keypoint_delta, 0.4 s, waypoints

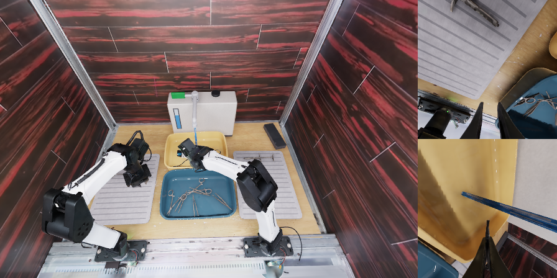R -31 765 532, 12 69 71, 13 -72 68, 5. L -307 764 364, -2 100 -1, 86 3 52, 22. Camera 894, 0 77 63, 100 0 0

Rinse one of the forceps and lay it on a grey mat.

R497509518506478522503483511 L502498492497499500504500506
